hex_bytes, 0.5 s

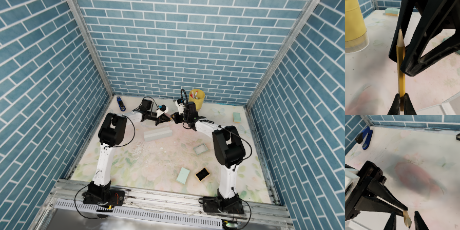R 18 740 602, -60 54 59, 80 36 49, 23. L -14 786 605, 94 35 3, 4 -3 -100, 6. Camera 861, 1 77 64, 100 -2 0

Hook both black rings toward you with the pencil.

7E77FE8097FF7F780FCD97FB7FC8018087FB802FFF
